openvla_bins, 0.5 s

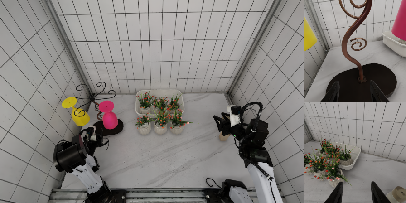R 336 74 740, -37 -53 76, 92 -29 25, 43. L -332 172 909, 9 -70 71, 99 13 0, 43. Camera 905, -2 -66 -75

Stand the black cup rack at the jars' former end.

128 128 128 128 128 128 119 127 134 119 128 128 127 120
